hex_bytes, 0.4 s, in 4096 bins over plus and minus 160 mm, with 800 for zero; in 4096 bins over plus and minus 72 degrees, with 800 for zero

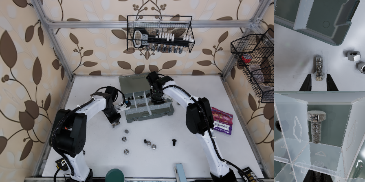R 101 837 602, -6 97 25, 20 26 -95, 15. L -131 825 469, 17 98 11, 54 0 -84, 24. Camera 889, -1 77 63, 100 1 0

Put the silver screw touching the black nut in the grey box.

80480D7FA8008087FCFFF7FD8047FF7FF7FC801BFF
